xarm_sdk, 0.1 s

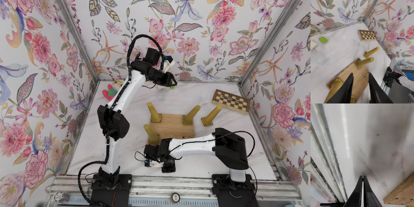R 77 15 20, 2 -11 -99, 100 4 1, 5. L 418 -8 299, 24 -73 -64, -63 -62 47, 34. Camera -148 75 858, 61 1 -79, 0 -100 -1
right.set_servo_cartesian([77.5, 15.5, 20.2, 179.3, 6.1, 92.4])
right.set_gripper_position(43)
left.set_servo_cartesian([418.2, -7.9, 299.3, 143.9, -37.4, -21.9])
left.set_gripper_position(310)

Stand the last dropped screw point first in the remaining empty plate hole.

right.set_servo_cartesian([104.3, 5.7, 49.4, 177.1, -3.5, 90.6])
right.set_gripper_position(5)
left.set_servo_cartesian([418.2, -7.8, 299.5, 144.0, -37.4, -21.9])
left.set_gripper_position(303)
